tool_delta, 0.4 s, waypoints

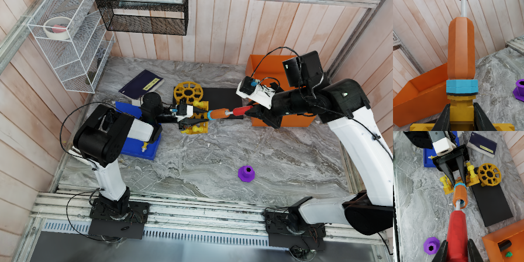R 158 549 405, -58 73 37, 32 -21 92, 21. L 39 692 482, 100 -3 -4, -2 44 -90, 22. Camera 894, 1 85 52, 100 -1 0

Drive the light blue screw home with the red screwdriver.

R499501492500499499495 L501500500499501501495
